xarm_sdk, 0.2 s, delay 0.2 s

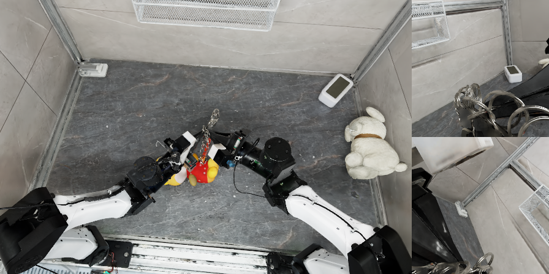R 296 -8 277, 47 88 0, 62 -34 71, 1. L 300 22 252, 76 -64 10, -61 -76 -20, 2. Camera -47 -12 924, 46 2 -89, 8 -100 1
right.set_servo_cartesian([296.2, -7.6, 276.5, 89.8, -45.1, 151.8])
right.set_gripper_position(11)
left.set_servo_cartesian([300.4, 22.1, 252.1, -64.0, -77.1, -155.4])
left.set_gripper_position(18)

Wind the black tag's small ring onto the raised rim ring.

right.set_servo_cartesian([289.4, -19.6, 270.9, 90.8, -45.4, 151.0])
right.set_gripper_position(0)
left.set_servo_cartesian([300.3, 22.2, 255.5, -60.2, -76.7, -159.6])
left.set_gripper_position(0)
